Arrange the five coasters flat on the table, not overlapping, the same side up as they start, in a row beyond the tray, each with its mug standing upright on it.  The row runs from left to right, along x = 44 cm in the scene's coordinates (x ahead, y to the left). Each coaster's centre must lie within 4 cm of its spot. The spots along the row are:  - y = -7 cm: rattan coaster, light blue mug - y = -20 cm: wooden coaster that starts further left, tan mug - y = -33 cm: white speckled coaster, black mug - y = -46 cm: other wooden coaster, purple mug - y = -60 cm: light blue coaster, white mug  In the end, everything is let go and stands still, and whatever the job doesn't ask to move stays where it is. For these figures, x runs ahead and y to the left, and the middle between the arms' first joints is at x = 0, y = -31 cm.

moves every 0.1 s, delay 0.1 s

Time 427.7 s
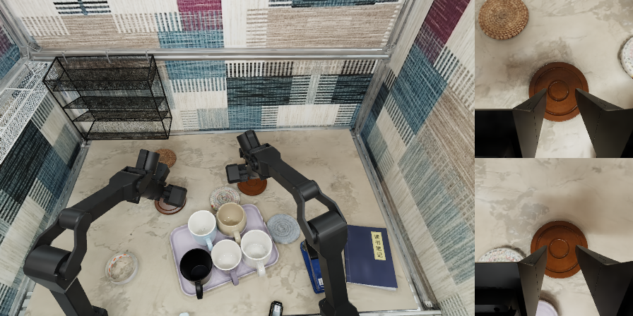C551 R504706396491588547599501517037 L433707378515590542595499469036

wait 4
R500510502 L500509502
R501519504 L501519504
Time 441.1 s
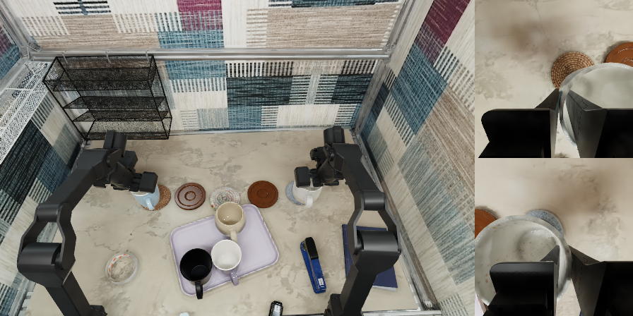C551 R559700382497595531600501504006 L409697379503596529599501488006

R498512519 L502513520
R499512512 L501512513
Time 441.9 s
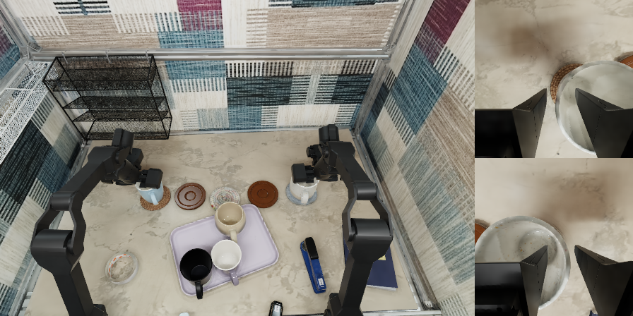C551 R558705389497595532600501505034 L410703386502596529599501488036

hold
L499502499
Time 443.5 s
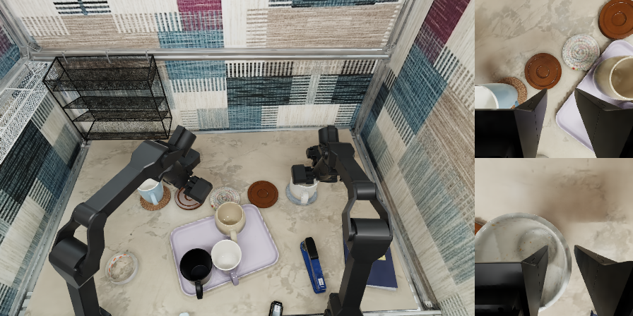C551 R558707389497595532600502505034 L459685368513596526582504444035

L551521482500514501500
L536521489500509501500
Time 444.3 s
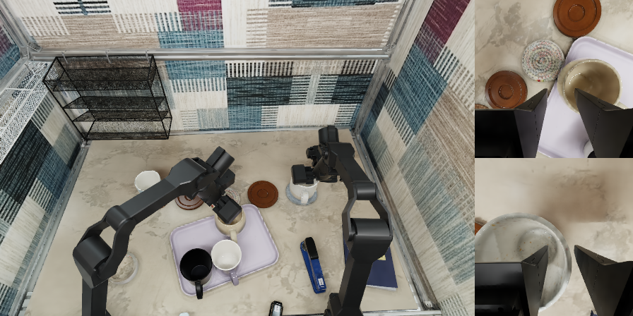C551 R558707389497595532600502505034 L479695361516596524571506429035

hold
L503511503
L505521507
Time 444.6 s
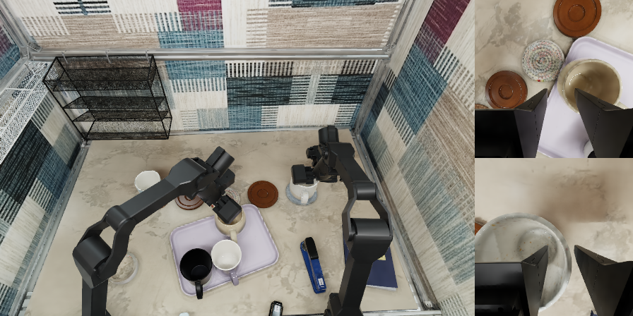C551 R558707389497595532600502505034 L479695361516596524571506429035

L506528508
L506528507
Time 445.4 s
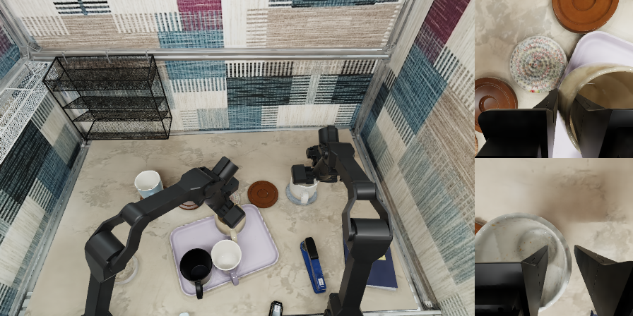C551 R558707389497595532600502505034 L482708364516596524571506429009

L500500500500500500491
L500499500500500500491
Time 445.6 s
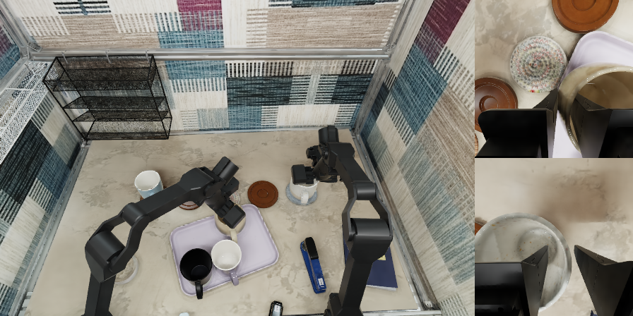C551 R558707389497595532600502505034 L482708364516596524571506429009

R499485499 L502487501
R500471499 L505475502
R490459492500497500500 L492473510
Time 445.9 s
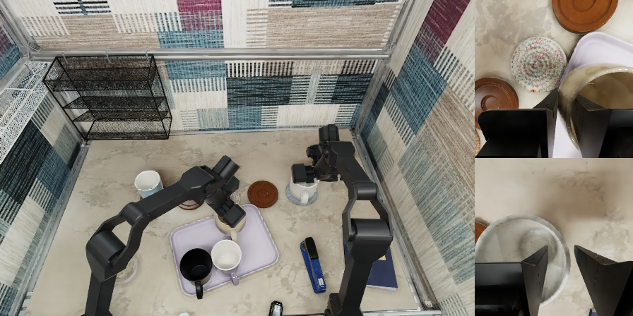C551 R558703388497595531600502505034 L482706365516596524571506429009

R480456484500494500500 L477480516
R465467470499488501500 L458492523
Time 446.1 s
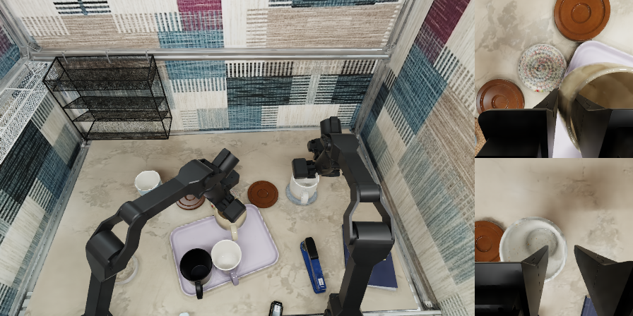C551 R556695387496595531600502507034 L480701367516596524571506429009

R456478462499484501500 L450496525501501500492
R449491456499480501500 L445500526
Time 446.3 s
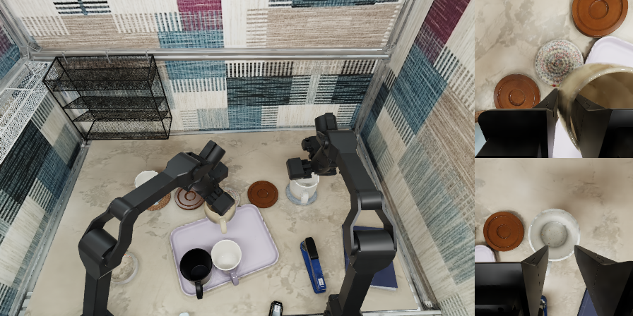C551 R548688380493595531599502516034 L471700371516596524571506430009

R448497455499479501500 L444499528
R448501455499478501500 L449499525501501500492
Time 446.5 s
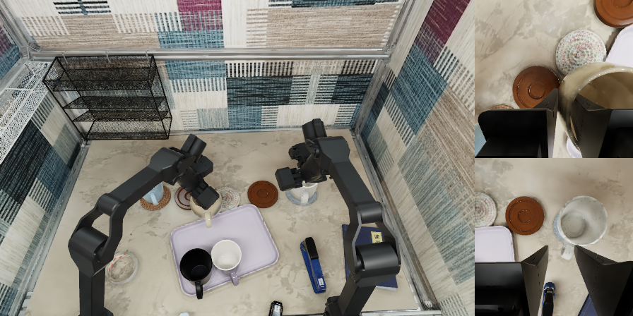C551 R538686371488595528595503529034 L460700377516596523570506429009

R448501456500477501500 L454499523
R447501455500477501500 L465499517
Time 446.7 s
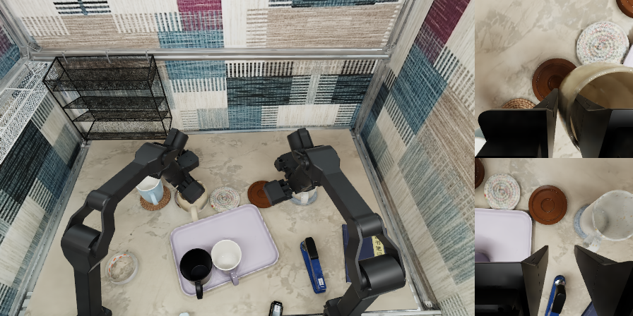C551 R527686361483595526590504544034 L449700382517596524570506429009

R447501455499477501500 L474498513
R448503455499478501500 L488498507
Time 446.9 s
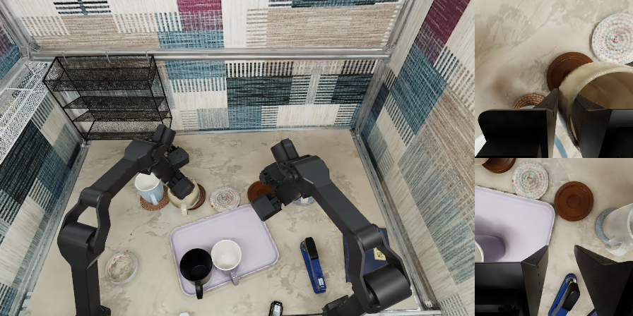C551 R517686352478595522581505558034 L442700385517596524570506429009

R449506455499479501500 L497498503
R453513459499482500500
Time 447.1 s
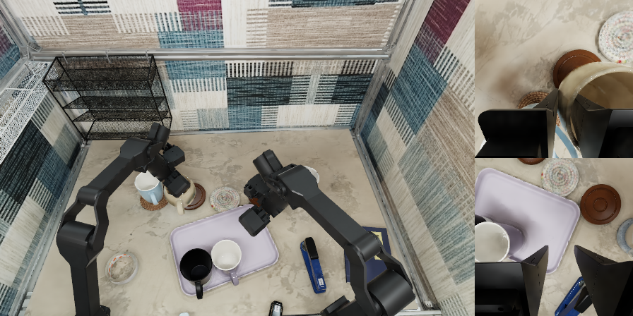C551 R507687342474595518571506570034 L440700386517596524570505429009

R457517464500485500500
R470519474500490500500
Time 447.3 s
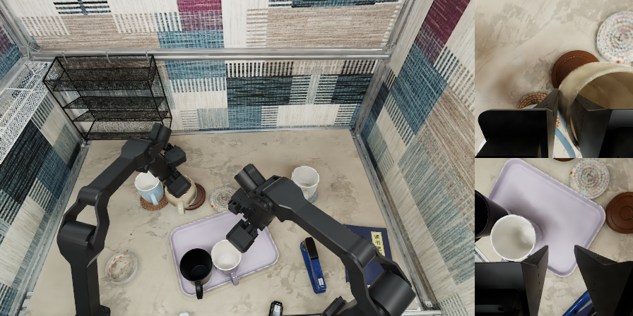C551 R497689334472595514561507579034 L441700386517596524569505428009

R479518482500493500500
R491510493
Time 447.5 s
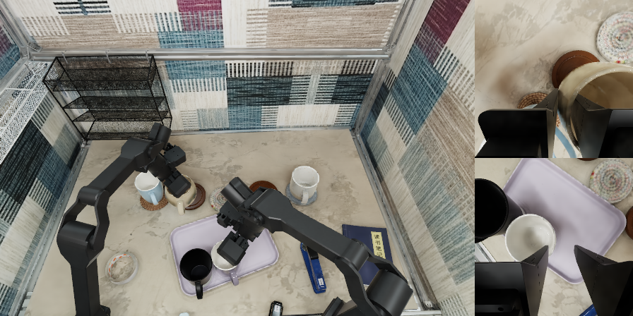C551 R492693329471595512556507583034 L441700386517596524569505428009

R497503497
hold
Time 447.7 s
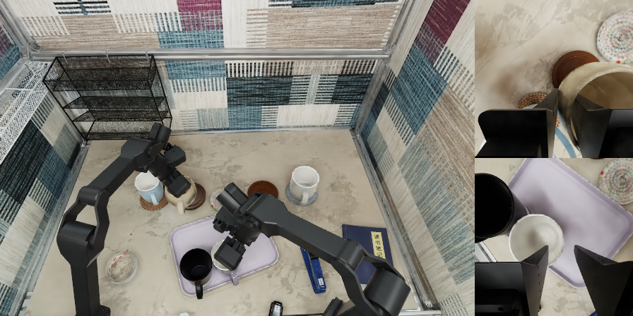C551 R490695327470595512554507584034 L441700386517596524569505428009

hold
hold
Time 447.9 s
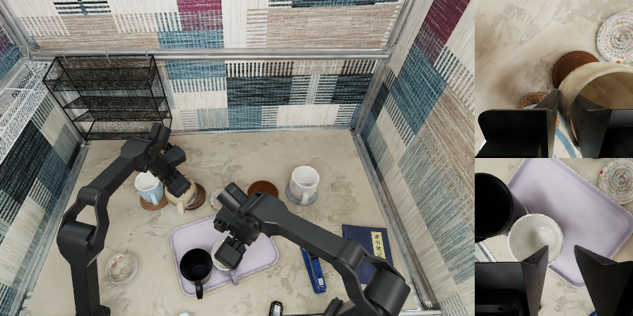C551 R490695327471595512555507584034 L441700386517596524569505428009

hold
R497510503 L503504508
R493520505 L508507515
R491528505 L510510518
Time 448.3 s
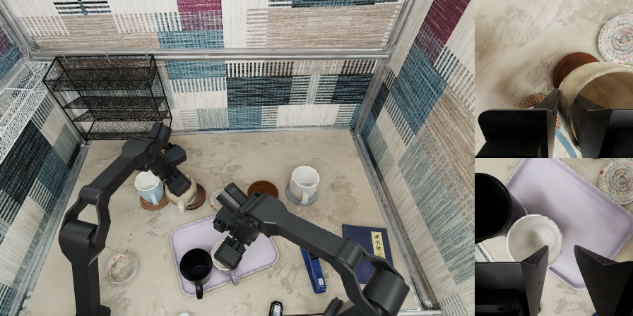C551 R490697328471595512555507584033 L442700388517596524570505428009

R492530505 L509512516
R495524504 L505513510
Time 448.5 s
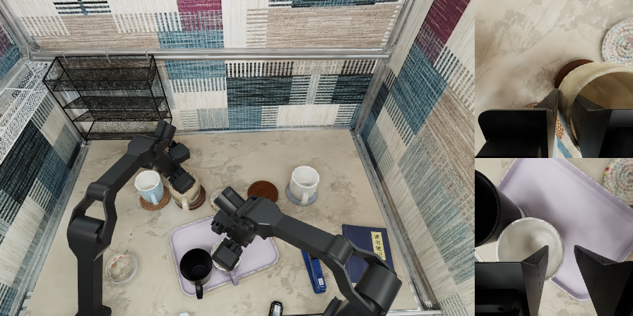C551 R488703329471595512555507584033 L444703391517596524569505428009

R497517502 L502511505
R498508501500500501466 L501507501500500501526
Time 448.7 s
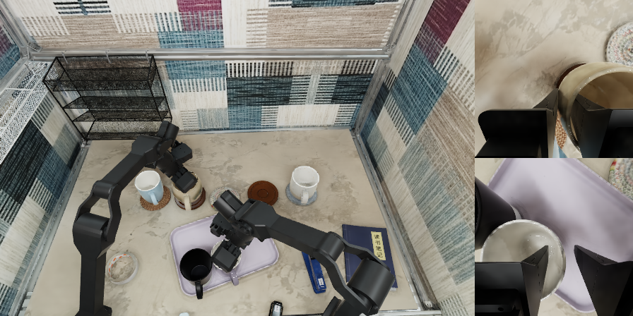C551 R487707330471595512555507584033 L445705393517596524569505428009

R500503500500500500466 L501503501500500501525
R500501500500500500482 L500501500500501500522
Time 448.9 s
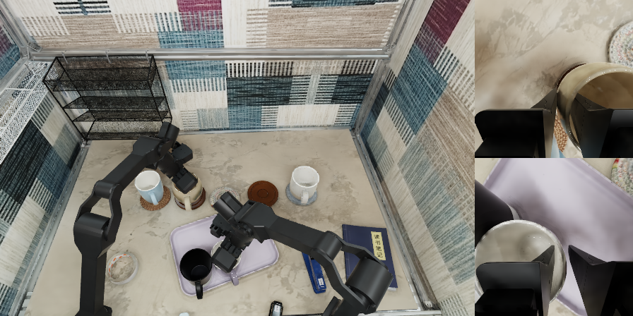C551 R487708330470595512555507584012 L445706393517596524569506428022

R500500500500500500494
R500501500500500500494 L499502499
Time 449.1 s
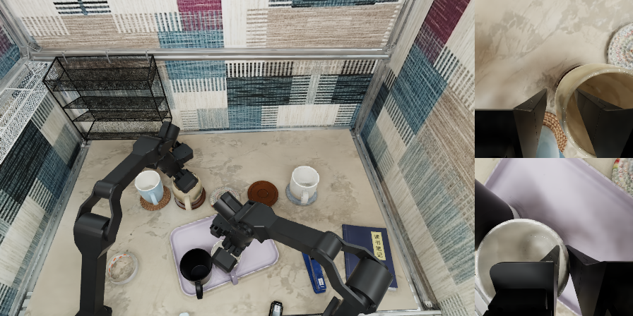C551 R487708330470595512554507584006 L445705394517595524569506428035

R500501500500500500494
L500502499
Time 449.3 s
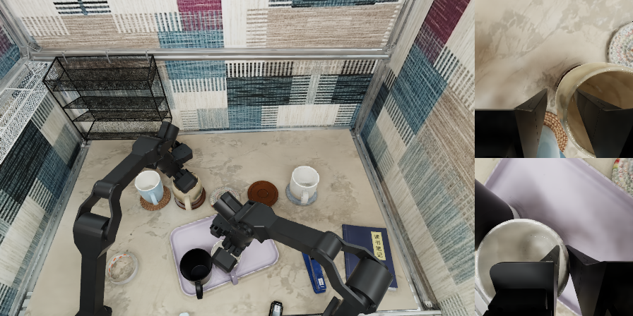C551 R487708330470595512554507584006 L445706394518595524569506428034

R503489505 L498490495
R507478510 L496479491499500501500
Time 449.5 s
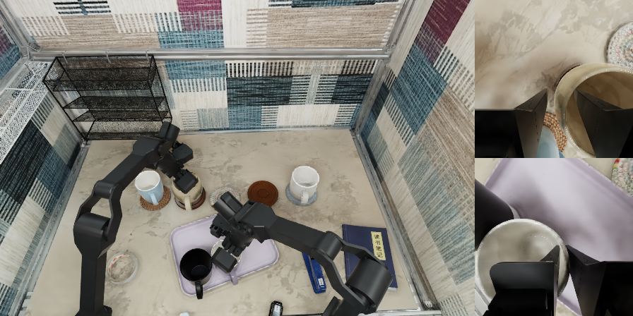C551 R487708330470595512555507583006 L445705393517596524569505428034

R517476526501502501494 L498470478499499500500
R526481538501504501494 L500469466
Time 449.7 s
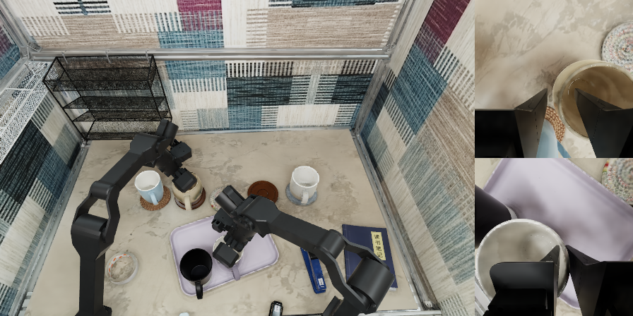C551 R489704333471595512555507583006 L444700391517596523569505428034

R532489547500505500494 L506478452499498498500
R533494548500506500494 L508486443499497497500
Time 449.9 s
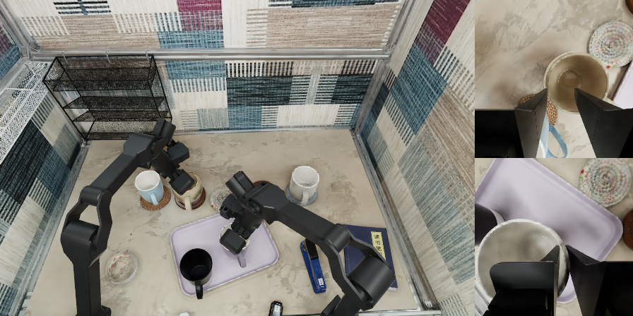C551 R495701342471595513558507581006 L444694383517596523570505429034

R534497548500506501494 L511495438498497496500
R534498549501507501494 L511498438498497495500
